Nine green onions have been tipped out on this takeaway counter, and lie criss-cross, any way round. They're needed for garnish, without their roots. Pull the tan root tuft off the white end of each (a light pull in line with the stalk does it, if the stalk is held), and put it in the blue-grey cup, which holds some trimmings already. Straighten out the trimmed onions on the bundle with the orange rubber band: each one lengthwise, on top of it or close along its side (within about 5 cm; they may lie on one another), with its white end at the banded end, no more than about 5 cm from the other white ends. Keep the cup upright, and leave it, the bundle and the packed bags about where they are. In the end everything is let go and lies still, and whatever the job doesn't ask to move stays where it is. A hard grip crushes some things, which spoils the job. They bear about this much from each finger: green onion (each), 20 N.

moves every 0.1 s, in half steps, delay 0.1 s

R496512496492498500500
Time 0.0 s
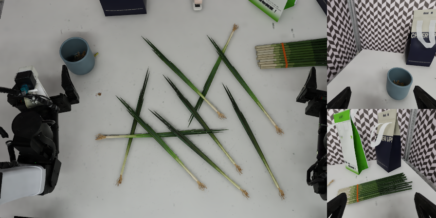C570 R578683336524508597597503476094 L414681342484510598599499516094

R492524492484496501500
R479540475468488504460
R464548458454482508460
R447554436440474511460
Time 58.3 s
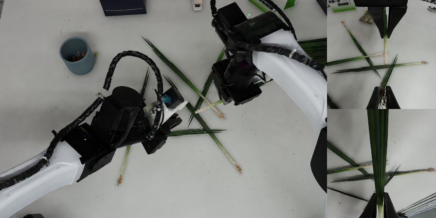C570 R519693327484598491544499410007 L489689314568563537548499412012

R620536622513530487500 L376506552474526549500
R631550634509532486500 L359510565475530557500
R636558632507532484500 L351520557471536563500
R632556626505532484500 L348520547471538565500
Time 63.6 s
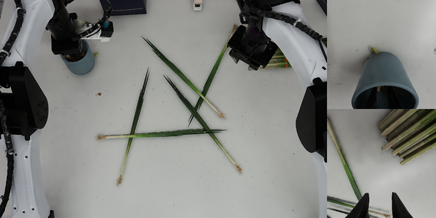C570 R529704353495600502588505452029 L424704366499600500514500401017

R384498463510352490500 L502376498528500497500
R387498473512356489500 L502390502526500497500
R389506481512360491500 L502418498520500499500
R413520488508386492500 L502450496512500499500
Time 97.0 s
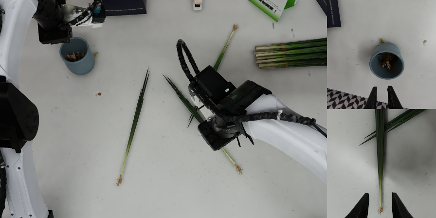C570 R513704308492599510582500557030 L424685366500599514513513402017

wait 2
R500508500498500498500
R500516502496500496500
R498540502490502490500
R496560504485502487500
R492558508485502489500
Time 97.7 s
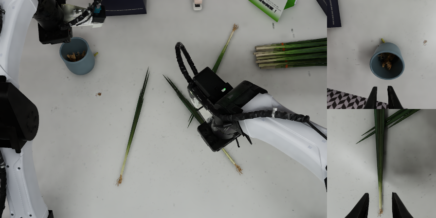C570 R514708308496600506582500557030 L424685366500599514513514402017

R491542512490502490500
R491522514496502496500
R491512512498502498500
R494512508498502498500
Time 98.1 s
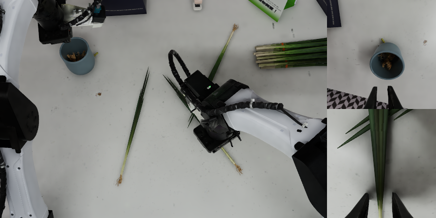C570 R513716308501600499582499557030 L424685366500599514513514402017

R494516508496502496500
R496516508498502496478
R496518508498502498478
R500516502498502496490
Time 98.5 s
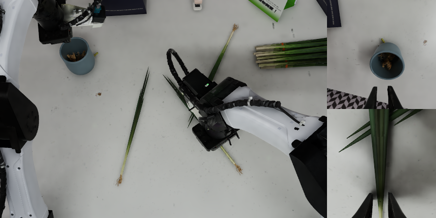C570 R513716308502600499582500557013 L424685366500599514513514402017

R504514498496502496500
R506486496496502494500 L510500500502500494500
R510458492494502494500 L518500497504498490500
R504430500498508496500 L553496475507496476540
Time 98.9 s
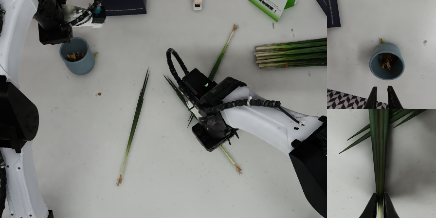C570 R513716309502600498582499557007 L424686365500599513513513402017

R500408506500512500500 L586480458512494459540
R503414512498538498500 L623456432519490443522
R509426514496562498500 L653438425529486433500
R515440517490596496500 L664438418531482426500
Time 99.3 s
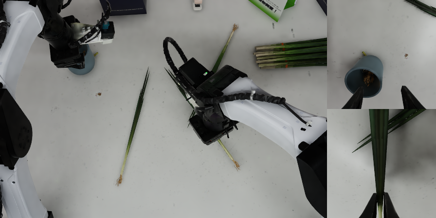C570 R511707311502600498587499550007 L434691353514599510518507402057

R521452519486620495500 L666444422530480422500
R521460527482638497500 L665446426530478420500
R519470527478644497500 L665446430532476418500
R517472527476648501500 L665438430534472418500
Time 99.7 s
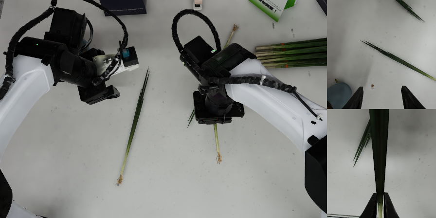C570 R511699316498600495600502498007 L457689333541589520528508404057

R515468529478650503500 L663430432536470416500
R515468525482638505500 L645432437530470422500
R513472523484626505500 L627436444523470429500
R511480516486594503500 L595446475514472447500
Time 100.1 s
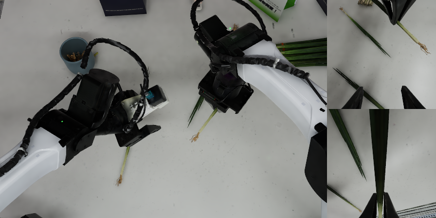C570 R513696322490599491575502434007 L479689313563571531538507408057

R507480512492566500500 L570458499508478462500
R504482510496540500500 L562472531505484476482
R506484506498522500500 L560498543499490488482
R506484506498514500500 L554506539498494494490
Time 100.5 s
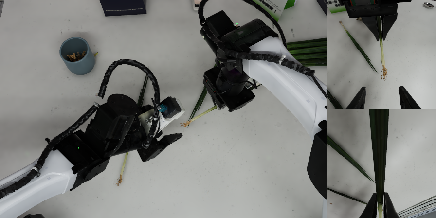C570 R514695323487599491551499414007 L489690309569563536545502411045

R506486506500508500500 L548486536504498492500
R508486506500506500500 L535464528509498488500
R508486506 L527458525511498485500
R508488504 L523460519509498488500
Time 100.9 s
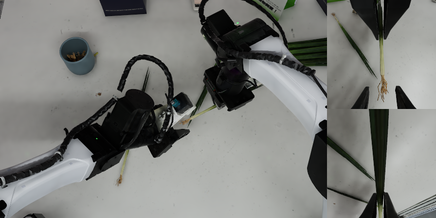C570 R513695324486599491549499413007 L493695312567566534546499411040

R506492500 L521464517510498490500
R504498496 L519466517508498490500
R502500496 L519466517508498490500
L517470515508498490500
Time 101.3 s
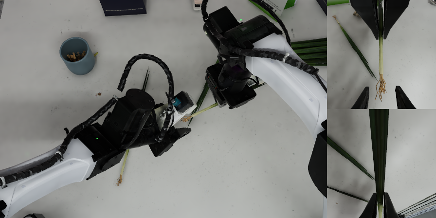C570 R514693324486599491547498412007 L494693312568564535546499411040

L510480510506500494500
L506492504
L502496502
hold
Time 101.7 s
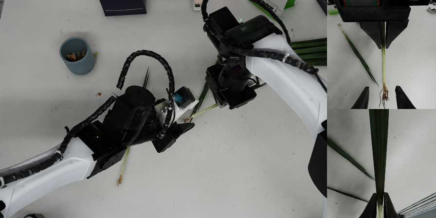C570 R514693324486599490547498412007 L496690314570561537546500411040

hold
hold
L500502496500500500470
L502502494500502500470
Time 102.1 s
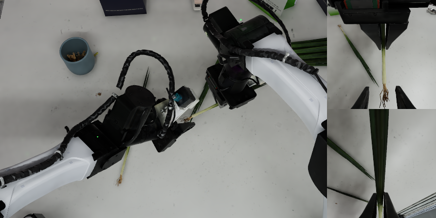C570 R514693324486599490547498412007 L496690314570561537546500411033

L502502494500502500484
L500502496
R500500502 L500502494
R502500502 L498502494
R508500506 L483502485
R516502509 L467500476498502502500
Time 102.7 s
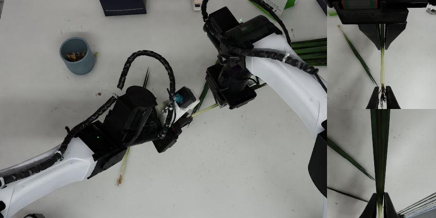C570 R515693324486599490547498412007 L497690314570561537546500411012

R525504517502502498500 L459502472496502502500
R535506524 L455504472492504504500
R558510549506510494500 L437516487485508517500
R571514569510514494500 L422526500477514529500
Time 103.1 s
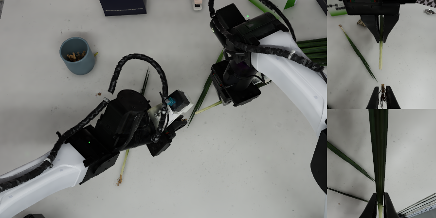C570 R517693325485598490545498411007 L494688312571560537546500411012

R599522597512520489500 L391520531474518541500
R618532615511526487500 L374506554474524549500
R628538626509528486500 L355510569475528557500
R632538626509530486500 L349520559471532563500
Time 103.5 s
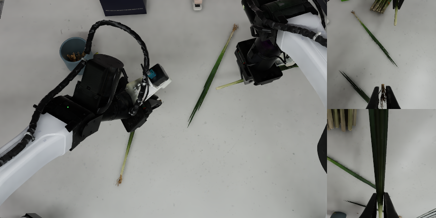C570 R533694342486599499531503405007 L477686326559573533546503411012

R626536616507528484500 L346522551471536565500
R621534604503528484500 L344518549471536567500
R596538586503522486500 L340514550473534569500
R573542569504516490500 L338512552473532569500
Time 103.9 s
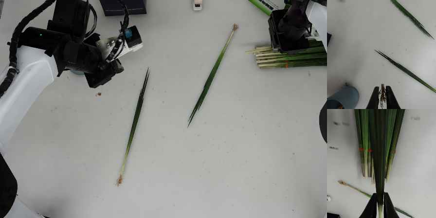C570 R553698364492599509513510401007 L455684347537589525536511407012

R543552530498510492500 L344512549473528565500
R523556513496506494500 L350510547475526561500
R508550498494502494500 L381512528478522549500
R504546494494502496500 L410512512480518537500
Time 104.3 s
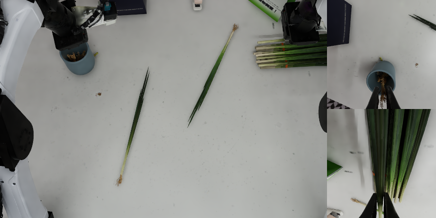C570 R561702370495599510508511401007 L433683365512597523523520405012

R504536496496502496500 L447512484479512523500
R504528500 L471512475481508513500
R504518502 L484516465480506507500
R504516502 L488516467482504505500
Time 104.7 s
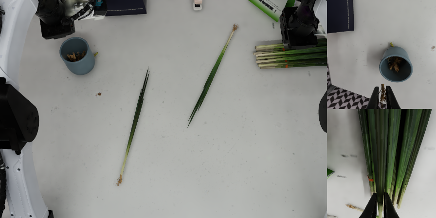C570 R561706369495600508508509401007 L426683370502598521515521403012

R504516500 L491516470484502503500
R504514500 L491516472484502503500
R504512500 L491516472484502501500
R502508500 L493514476486500501500
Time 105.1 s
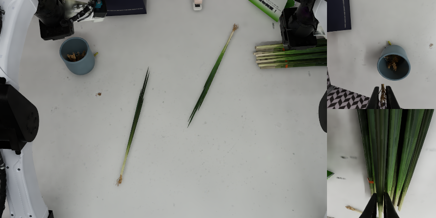C570 R561707369496600508507509401007 L426683368501598519514519403012

R500506500 L493510484490500500500
R498504500 L496504492
hold
hold
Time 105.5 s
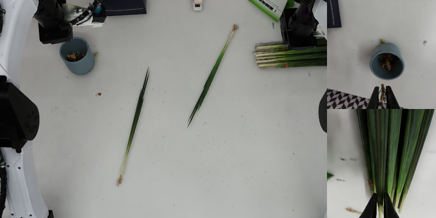C570 R562707369497600508507509401007 L425685366500599514513513402012

hold
hold
hold
hold
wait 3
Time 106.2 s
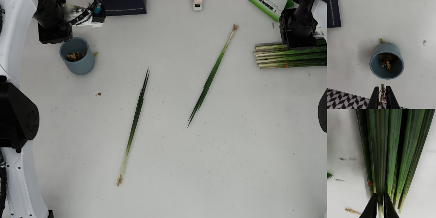C570 R561708369497600508507508401007 L425685366500599513513513402012

hold
R500496502
R500496502
R500498502500500500510 L500506502
R500498502500500500510 L500512502498500500500
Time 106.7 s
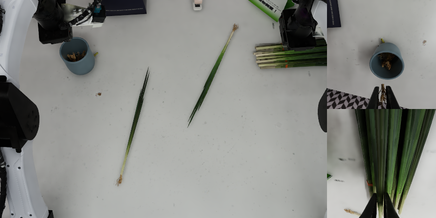C570 R561708369497600508507508401009 L425685366500599513513513402012

R500498502500500500506 L500542500492500500500
R500500498 L502570498484500501500
R502484496502500500500 L502592496478500501500
R502468496504500500500 L502602494474500501500
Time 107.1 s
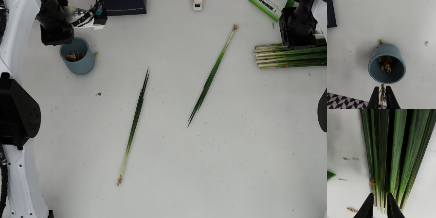C570 R561707370497600509507509401016 L425690366500600510513510401012

R494454494510494500500 L500578492480500501500
R486438493516490499500 L500546496488500501500
R448442468518464495513 L500512498496500500506
R414446452520440491513 L500496500500500500506
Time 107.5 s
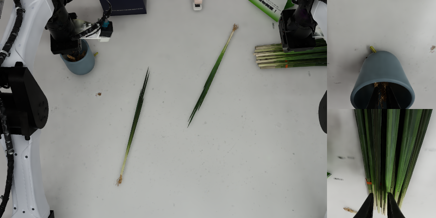C570 R560707367497600508509508401019 L424703365499600498513499401013

R365460450519408487507 L502496498
R338474464521388487500 L502500496
R333486486521378487500 L502492496500500500500
R346494495519376487500 L500486496502500500500
